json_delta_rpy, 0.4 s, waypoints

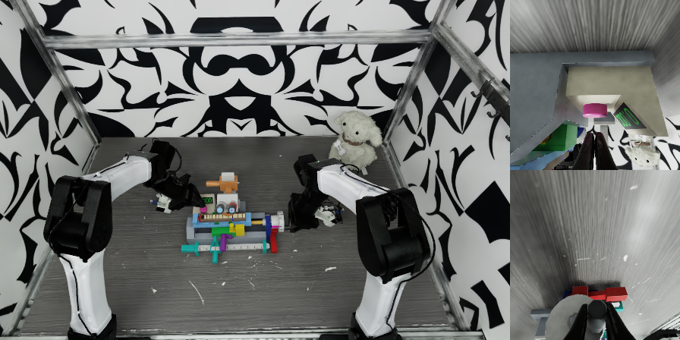R 312 -164 72, -6 28 -96, -100 -4 6, 16. L 393 115 75, -1 -64 -77, 100 -1 0, 0. Camera -130 -47 861, 64 -1 -77, -1 -100 0

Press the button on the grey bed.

{"right": {"position": {"x": 7.8, "y": 0.7, "z": 17.9}, "rotation": {"roll": 0.5, "pitch": -2.0, "yaw": -0.4}, "grip": 0.12}, "left": {"position": {"x": 0.0, "y": 0.0, "z": 0.2}, "rotation": {"roll": 0.0, "pitch": -0.1, "yaw": 0.0}}}
